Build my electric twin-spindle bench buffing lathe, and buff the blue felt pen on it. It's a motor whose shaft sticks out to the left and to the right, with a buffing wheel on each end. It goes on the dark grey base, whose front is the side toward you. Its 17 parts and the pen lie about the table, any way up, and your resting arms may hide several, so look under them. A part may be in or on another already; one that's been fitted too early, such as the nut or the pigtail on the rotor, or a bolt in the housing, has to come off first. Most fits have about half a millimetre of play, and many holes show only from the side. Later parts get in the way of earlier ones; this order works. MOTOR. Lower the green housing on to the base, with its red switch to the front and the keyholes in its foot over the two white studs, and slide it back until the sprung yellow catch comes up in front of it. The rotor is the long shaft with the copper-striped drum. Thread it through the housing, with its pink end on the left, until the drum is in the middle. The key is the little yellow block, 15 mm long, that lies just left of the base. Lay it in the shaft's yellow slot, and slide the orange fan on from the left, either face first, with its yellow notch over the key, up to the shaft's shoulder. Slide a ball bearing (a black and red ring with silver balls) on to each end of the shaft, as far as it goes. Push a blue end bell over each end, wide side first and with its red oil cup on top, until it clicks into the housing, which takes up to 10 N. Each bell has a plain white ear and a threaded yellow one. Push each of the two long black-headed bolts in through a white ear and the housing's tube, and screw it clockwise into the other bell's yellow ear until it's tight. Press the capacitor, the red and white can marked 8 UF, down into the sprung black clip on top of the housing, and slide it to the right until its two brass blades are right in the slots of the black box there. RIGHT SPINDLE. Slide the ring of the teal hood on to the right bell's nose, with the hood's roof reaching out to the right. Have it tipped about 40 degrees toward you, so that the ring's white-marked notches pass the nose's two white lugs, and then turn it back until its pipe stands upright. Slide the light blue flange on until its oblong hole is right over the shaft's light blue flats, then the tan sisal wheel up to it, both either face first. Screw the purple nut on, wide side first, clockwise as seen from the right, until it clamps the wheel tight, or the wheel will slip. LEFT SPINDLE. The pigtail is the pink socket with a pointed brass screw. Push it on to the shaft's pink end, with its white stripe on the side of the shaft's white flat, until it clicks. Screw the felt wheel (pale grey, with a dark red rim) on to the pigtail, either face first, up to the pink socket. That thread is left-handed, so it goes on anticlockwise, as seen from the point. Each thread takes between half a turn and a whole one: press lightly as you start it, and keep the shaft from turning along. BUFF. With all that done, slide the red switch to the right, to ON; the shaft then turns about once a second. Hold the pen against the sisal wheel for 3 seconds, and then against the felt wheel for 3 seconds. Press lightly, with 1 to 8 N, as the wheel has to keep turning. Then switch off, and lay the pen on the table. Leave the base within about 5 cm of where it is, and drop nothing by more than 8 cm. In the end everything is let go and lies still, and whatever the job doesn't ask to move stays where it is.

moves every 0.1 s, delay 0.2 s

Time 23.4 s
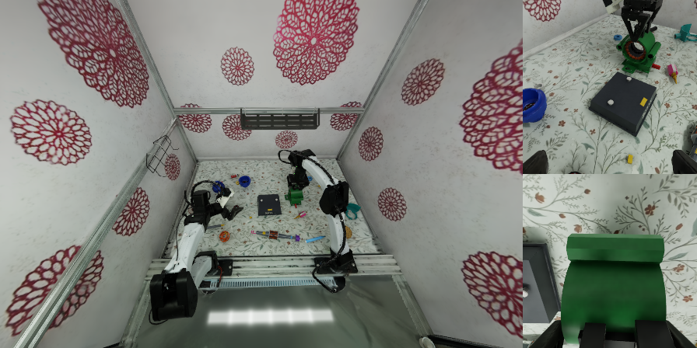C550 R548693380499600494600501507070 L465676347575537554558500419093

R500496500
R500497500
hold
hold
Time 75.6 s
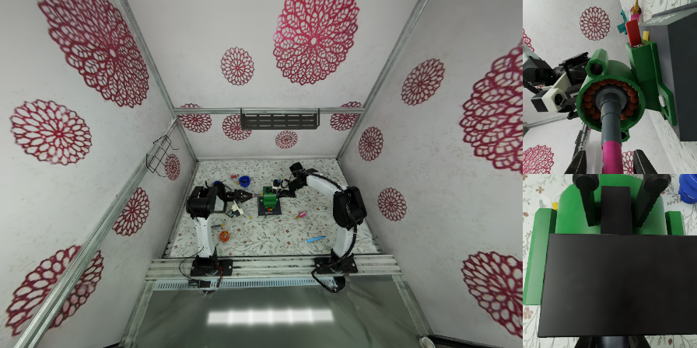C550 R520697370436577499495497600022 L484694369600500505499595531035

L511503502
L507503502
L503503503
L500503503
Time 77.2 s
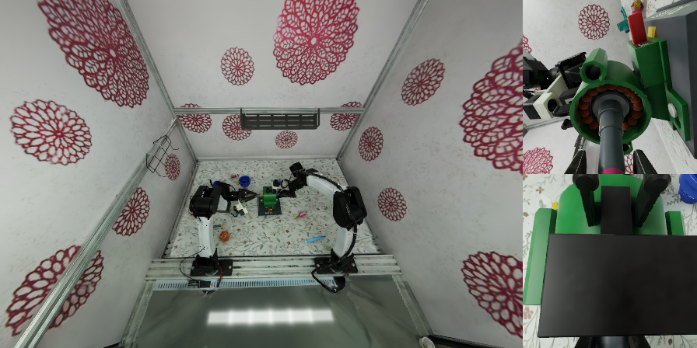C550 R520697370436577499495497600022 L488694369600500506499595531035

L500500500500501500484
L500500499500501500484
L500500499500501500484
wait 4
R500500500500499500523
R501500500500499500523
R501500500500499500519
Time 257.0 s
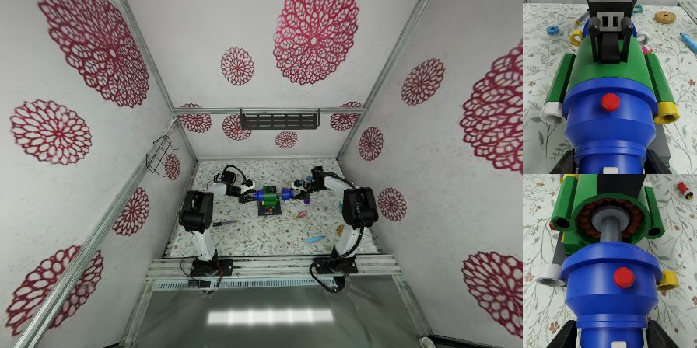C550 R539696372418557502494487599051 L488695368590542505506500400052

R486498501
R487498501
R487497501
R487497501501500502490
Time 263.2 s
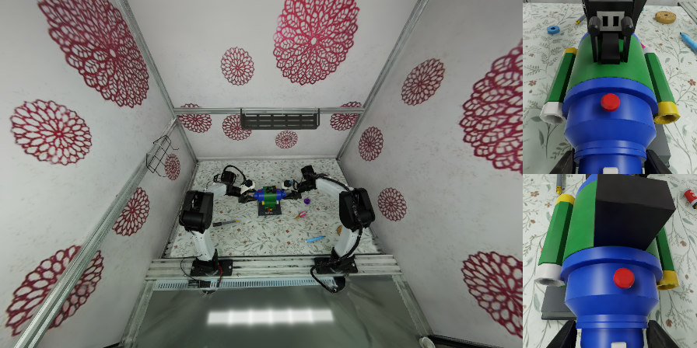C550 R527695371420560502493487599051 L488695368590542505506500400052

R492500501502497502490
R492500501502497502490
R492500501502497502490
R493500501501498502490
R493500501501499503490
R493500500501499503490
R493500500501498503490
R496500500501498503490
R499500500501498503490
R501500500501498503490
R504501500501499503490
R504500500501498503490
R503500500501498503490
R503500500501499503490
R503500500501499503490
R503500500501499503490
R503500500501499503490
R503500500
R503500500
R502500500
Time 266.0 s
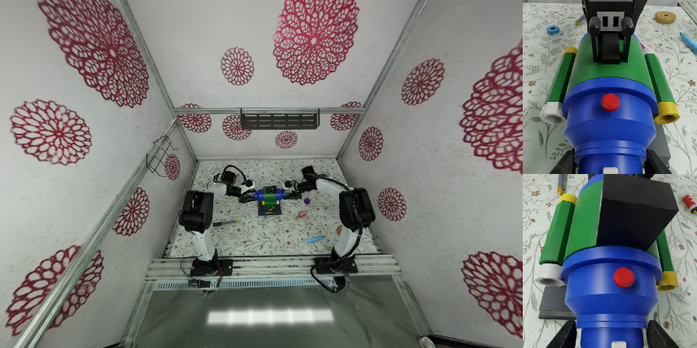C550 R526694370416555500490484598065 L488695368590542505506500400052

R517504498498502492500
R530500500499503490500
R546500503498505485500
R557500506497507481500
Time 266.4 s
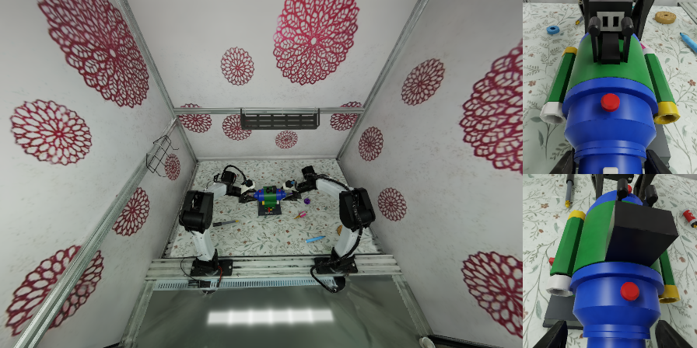C550 R527693370415553499488483598066 L488695368590542505506500400052

R568509508494510474500
R576521508490512468500
R587531509486514463500
R595538509483515460500
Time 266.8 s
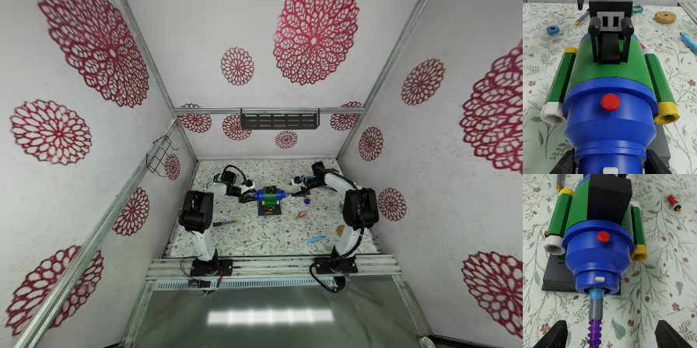C550 R543688376421561507494481598066 L488695368590542505506500400052

R599543508480515458500
R601542504479516458500
R601538502479515458500
R603535500479516458500
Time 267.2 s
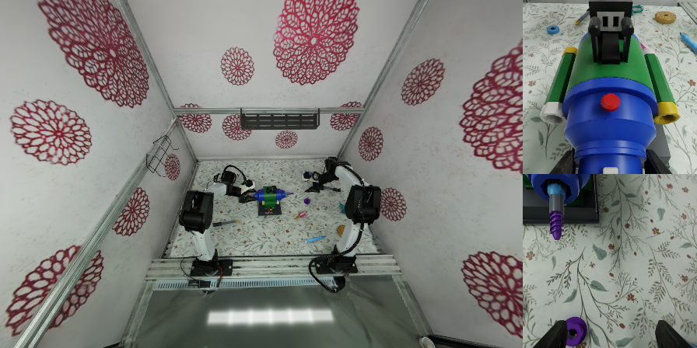C550 R569694386442580514506487599066 L488695368590542505506500400052

R603533500479515458500
R603531498479516459500
R597529497479515462500
R592526496480515465500
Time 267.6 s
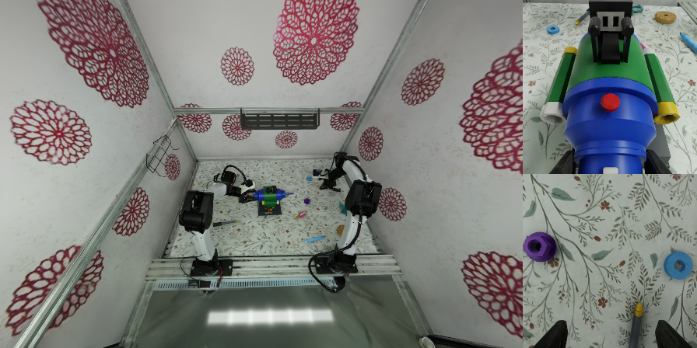C550 R595701395470594513517492598066 L488695368590542505506500400052

R575522493482513470500
R561518489483512475500
R541513482485509481500
R529508479486507485500
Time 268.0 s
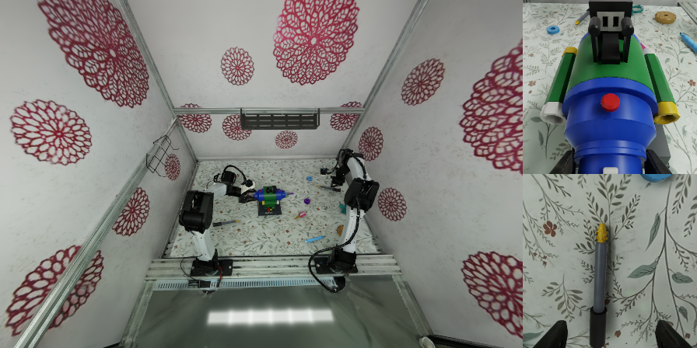C550 R616706402491599510526492596066 L488695368590542505506500400052

R521507477487505487500
R519506479488504488500
R519506480488504489500
R518506481489504489500
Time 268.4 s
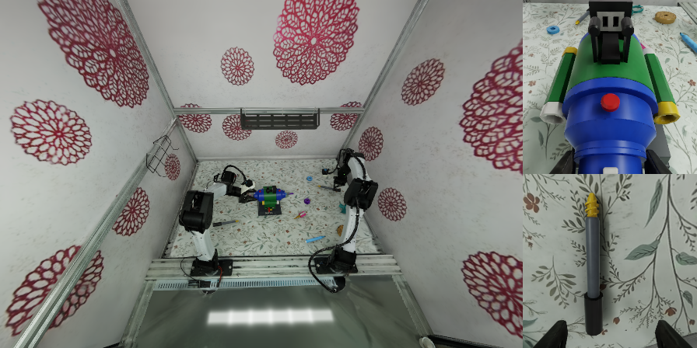C550 R618707401495600508527494596066 L488695368590542505506500400052

R517506483490504490500
R515505485492503491500
R513504489494502492500
R511503493496501493500
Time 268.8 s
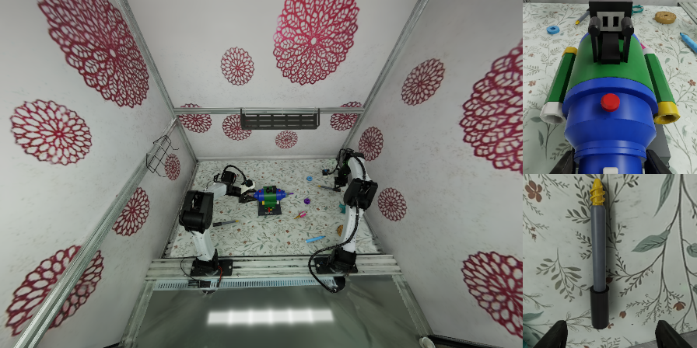C550 R620708398499600502530498595066 L488695368590542505506500400052

R508502496497500495500
R505503497498500497500
R502502499
hold
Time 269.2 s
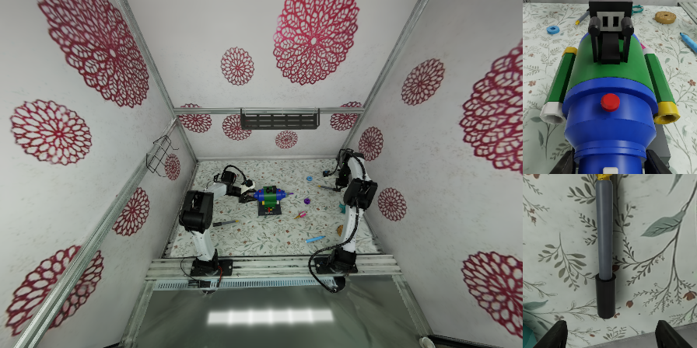C550 R622709397505600498531500595066 L488695368590542505506500400052

hold
hold
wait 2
R500509502502500501473
R500519503503499501473
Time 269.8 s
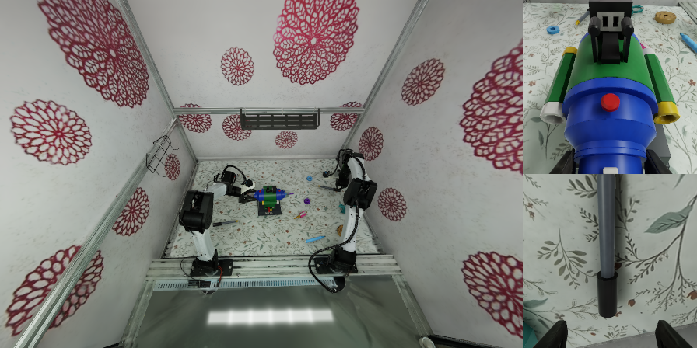C550 R623709397505600498531500595066 L488695368590542505506500400052

R500527501502499501486
R501523504504500500500
R502512508506500500500
R502507509506499500500
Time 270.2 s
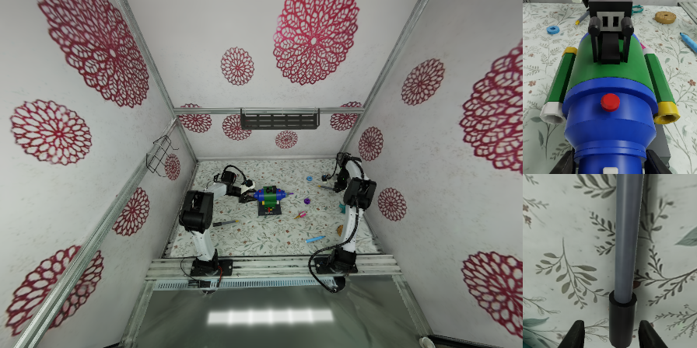C550 R622719393504600493531505595040 L488695368590542505506500400052

R502499509506499500500
R501496507505499500500
R500496505504499500500
R500496505504499500500
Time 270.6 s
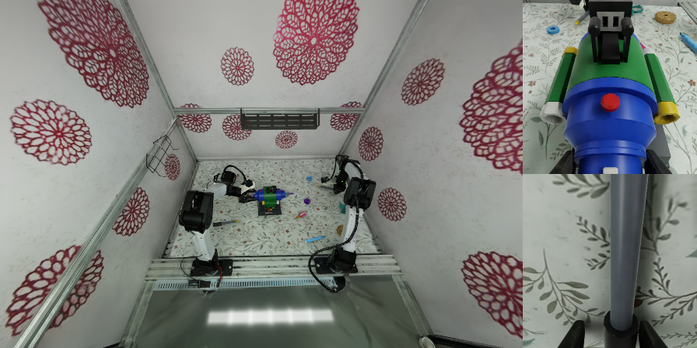C550 R623721394504600495531504595040 L488695368590542505506500400052

R500496505504499500500
R500496505504499500500
R500496505504499500500
R500496505503499501500
R500496505
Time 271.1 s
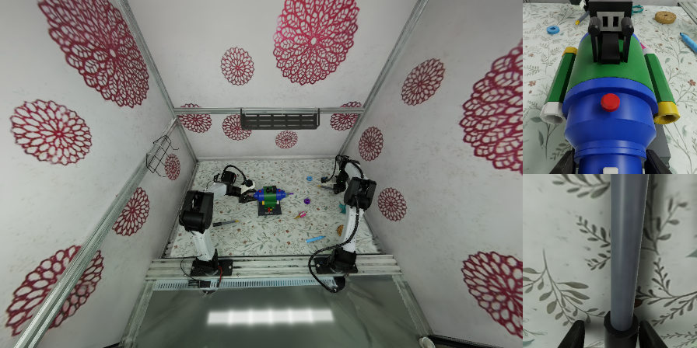C550 R623721394505600496531503595040 L488695368590542505506500400052

R500496503
R499496500
R499496500
R500496500
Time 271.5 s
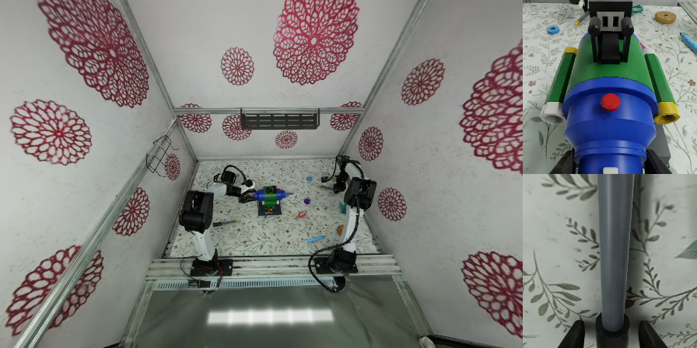C550 R623722396504600498530501595040 L488695368590542505506500400052

R500496500
R500497500
R499499498
R499500498
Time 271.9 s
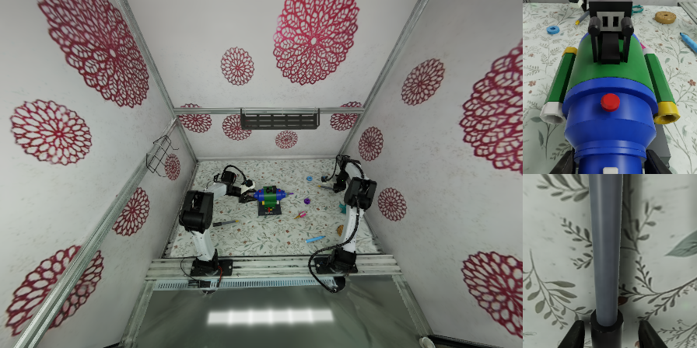C550 R623721396504600499530499595040 L488695368590542505506500400052

R499501498
R500501498
hold
hold
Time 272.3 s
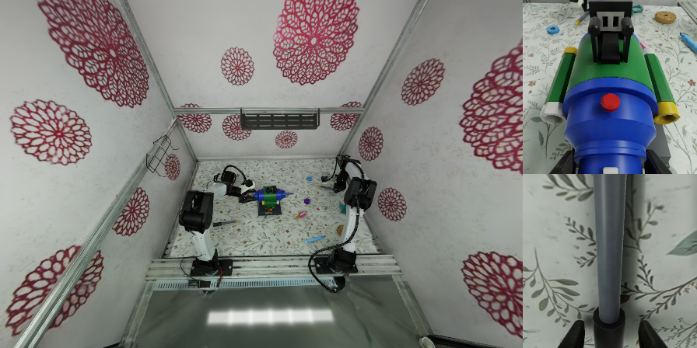C550 R623720396504600499530500595040 L488695368590542505506500400052

R500501499500501500460
R500501499500501500460
R500501499500501500481
R500501499500500500481
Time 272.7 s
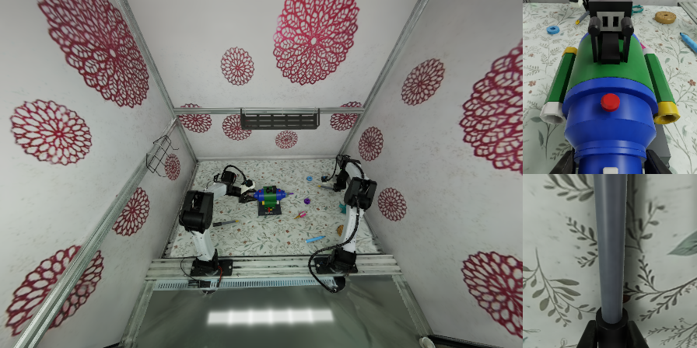C550 R623720396504600499530500595020 L488695368590542505506500400052

R500501499500501500481
hold
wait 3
R497490500
R495480500
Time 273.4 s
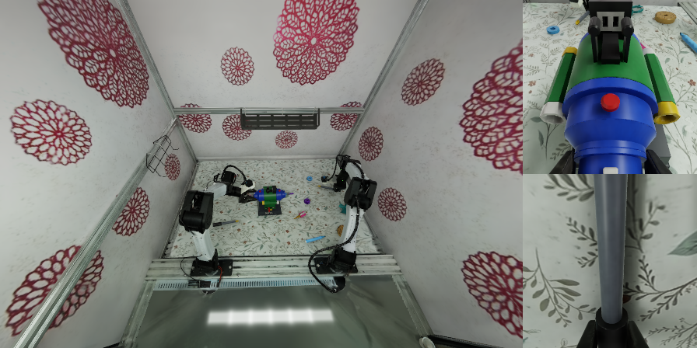C550 R623720396504600499530500595020 L488695368590542505506500400052

R489475501501501500490
R484471503503502499490
R470475499503503499490
R456477496503503499490
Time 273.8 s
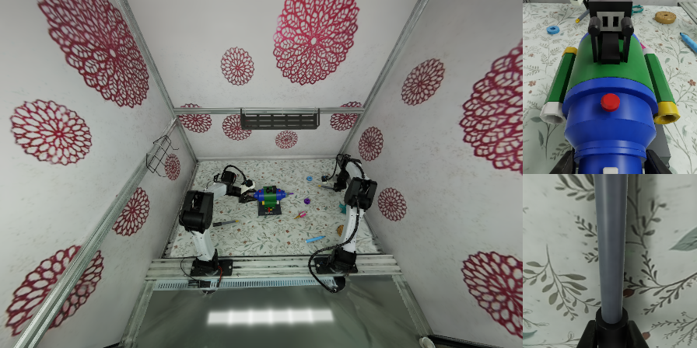C550 R622718395503600497533501594020 L488695368590542505506500400052

R438482490502501500490
R430485490
R435488493503500500490
R443488497505500500490
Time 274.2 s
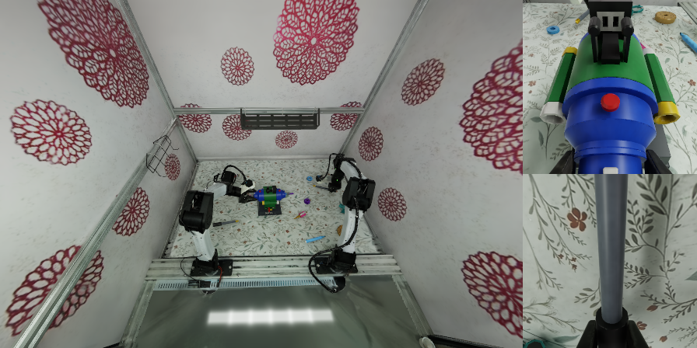C550 R605714389503600495533504594020 L488695368590542505506500400052

R460495502505501500490
R471501503505501500490
R483509504504501500490
R490514504503501500490
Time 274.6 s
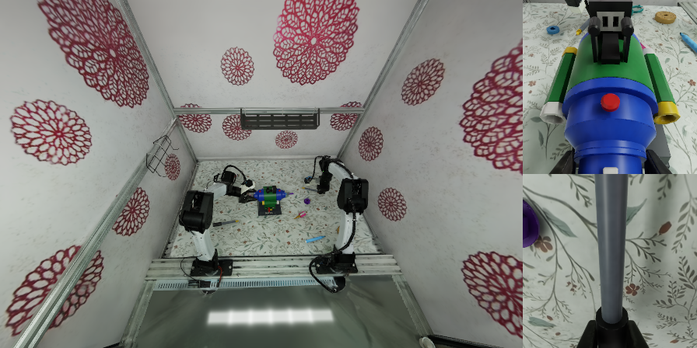C550 R590713386504600495531503595020 L488695368590542505506500400052

R494508506503500500490
R495502508504500500490
R495498509504499500490
R495498507503499500490
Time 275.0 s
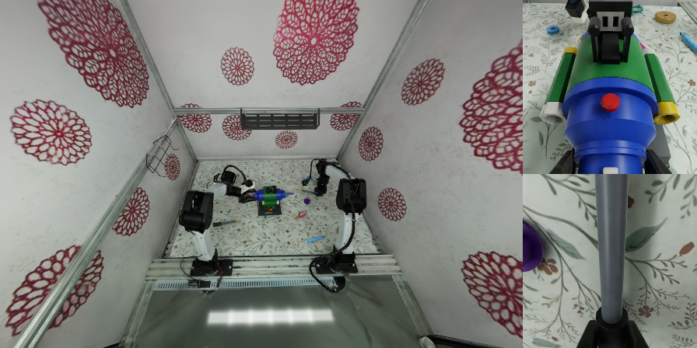C550 R589717385504600496533503594020 L488695368590542505506500400052

R495498506
R495498505
R496498505
R497498504
